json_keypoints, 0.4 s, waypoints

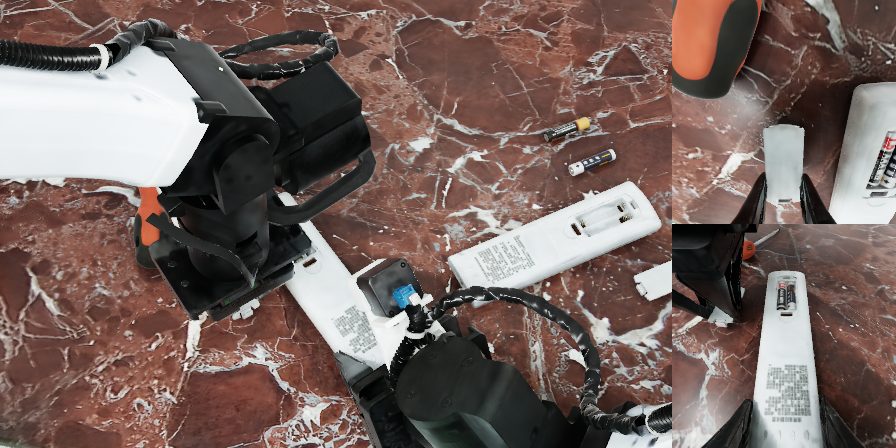R 168 20 19, 58 60 -55, 71 -70 -2, 49. L 189 135 26, 1 3 -100, 70 -71 -2, 24. Camera -107 -4 700, 49 10 -87, 19 -98 0
{"right": {"points": [99.1, -52.3, 85.2, 143.8, 44.5, 20.2, 193.2, -4.1, 18.6]}, "left": {"points": [188.4, 130.6, 145.8, 204.8, 119.2, 25.5, 174.1, 150.1, 26.2]}}

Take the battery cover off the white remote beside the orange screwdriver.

{"right": {"points": [99.1, -52.3, 85.2, 158.7, 29.8, 19.7, 178.2, 10.7, 19.1]}, "left": {"points": [187.7, 131.9, 138.9, 204.2, 121.0, 18.9, 175.7, 149.0, 19.0]}}
